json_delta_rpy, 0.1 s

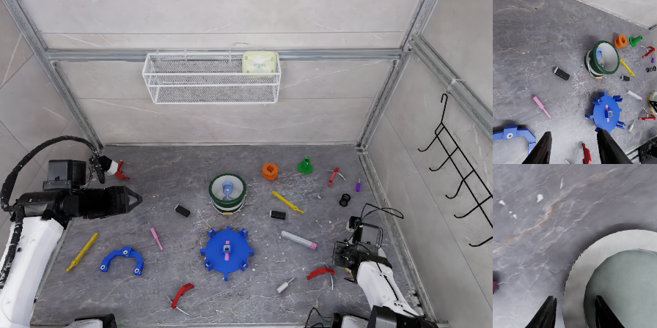R 236 -374 29, 49 -13 -86, -24 -97 1, 38. L 298 251 249, 53 -42 -74, -9 -89 44, 44. Camera -120 -51 885, 65 -1 -76, -2 -100 0

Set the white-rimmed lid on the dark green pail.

{"right": {"grip": 0.37}, "left": {"grip": 0.48}}
